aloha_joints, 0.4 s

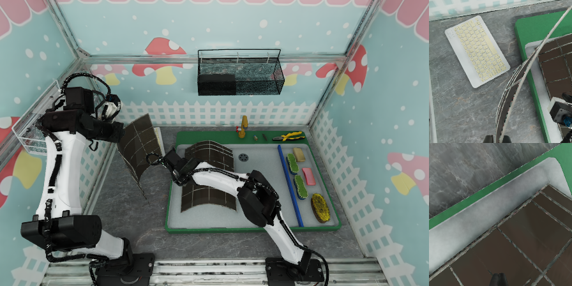R joints 58 130 108 -36 24 -16, 360 130 98, 60 17 -78, 76 -45 48, 0. L joints 9 86 107 -74 14 18, 353 326 343, 60 -14 -79, -21 -98 1, 5. Camera -126 -7 878, 64 0 -77, 2 -100 2
[0.165, 1.509, 1.864, -1.300, 0.245, 0.314, 0.05, 1.013, 2.276, 1.887, -0.630, 0.413, -0.288, 0.00]

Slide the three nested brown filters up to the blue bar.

[0.165, 1.509, 1.864, -1.300, 0.245, 0.314, 0.00, 1.067, 2.539, 2.177, -0.790, 0.599, -0.225, 0.00]
